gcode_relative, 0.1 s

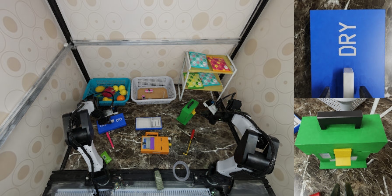R 348 -310 140, 55 56 -62, 72 -70 0, 8. L 352 329 50, 15 -38 -91, -94 -34 0, 37. Camera -122 65 875, 64 0 -77, 0 -100 0

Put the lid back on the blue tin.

T1 G91 G1 X0.0 Y0.0 Z0.0 A0.0 B0.0 C0.0 S7.4
T2 G91 G1 X0.0 Y0.0 Z0.0 A0.0 B0.0 C0.0 S37.1
